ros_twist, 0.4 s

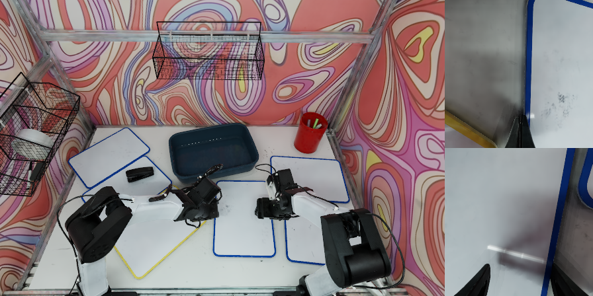R 286 -208 23, 27 29 -92, 7 -96 -28, 64. L 297 -16 15, 37 -29 -88, -1 -95 31, 0. Camera -140 -53 883, 65 0 -76, 0 -100 0

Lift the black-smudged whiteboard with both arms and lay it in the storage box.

right_twist: {linear: {x: -0.015, y: -0.018, z: 0.007}, angular: {x: 0.44, y: -0.11, z: -0.17}}
right_gripper: {position: 0.063}
left_twist: {linear: {x: 0.001, y: -0.001, z: 0.000}, angular: {x: 0.01, y: 0.01, z: 0.00}}
left_gripper: {position: 0.000}
